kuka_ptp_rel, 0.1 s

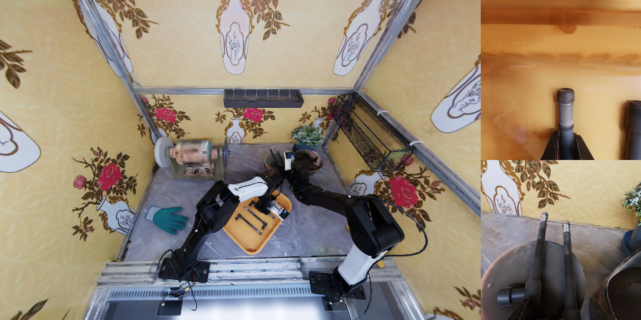R joints 25 108 58 29 9 0, 491 -113 142, 91 22 -35, 26 -96 5, 47. L joints -46 128 97 -55 15 78, 272 -39 17, -15 -21 -97, -82 57 0, 10. Camera -45 74 796, 64 5 -77, 8 -100 0

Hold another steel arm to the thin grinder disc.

R: PTP_REL {A1 0.01, A2 0.00, A3 -0.03, A4 -0.12, A5 0.01, A6 -0.01}
R: GRIP(51.2)
L: GRIP(0.0)
